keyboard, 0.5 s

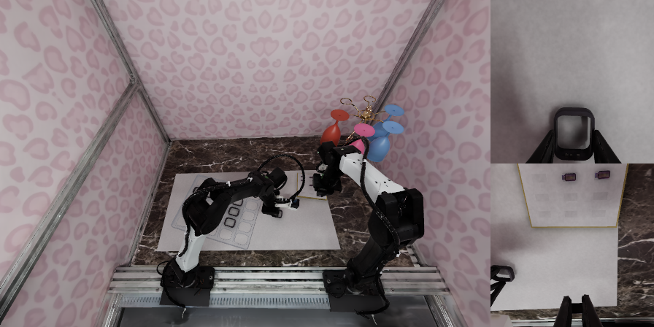R 273 767 415, -9 100 -4, 98 8 -17, 12. L 95 858 380, 32 94 -11, -23 -3 -97, 37. Camera 887, -4 79 61, 100 5 0

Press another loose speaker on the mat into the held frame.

R> x12 L> x4
